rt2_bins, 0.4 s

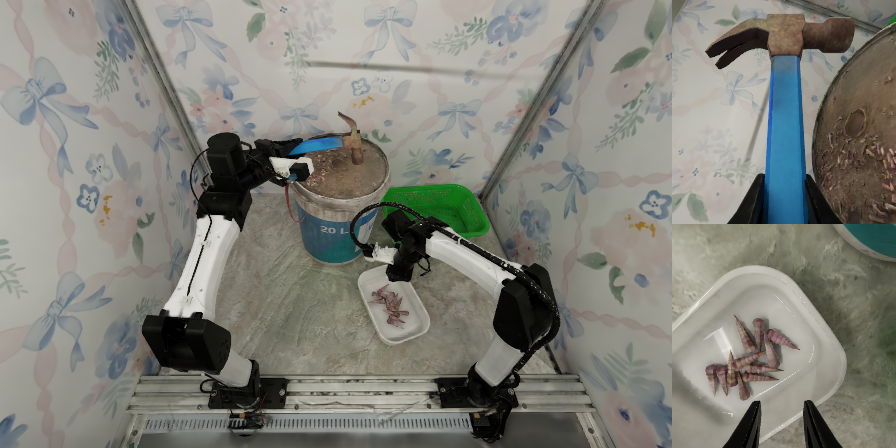R 298 -105 128, 9 12 -99, 94 -33 5, 30. L 440 162 480, 71 -71 -2, -21 -18 -96, 25. Camera -119 78 884, 63 -1 -78, 0 -100 1

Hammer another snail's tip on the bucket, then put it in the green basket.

0 122 143 114 127 134 126 173 128 128 128 128 128 128 255
